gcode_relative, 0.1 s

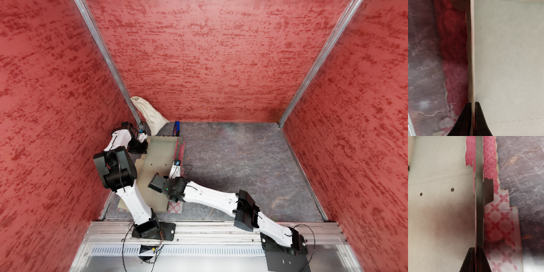R 224 249 97, 59 27 -76, 5 -95 -31, 2. L 389 471 70, 18 -8 -98, 5 -99 9, 2. Camera -43 67 800, 63 4 -77, 8 -100 1

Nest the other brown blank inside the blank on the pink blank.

T1 G91 G1 X0.0 Y0.0 Z0.0 A0.0 B0.0 C0.0 S0.0
T2 G91 G1 X0.2 Y0.0 Z-0.4 A0.0 B0.0 C0.0 S0.0
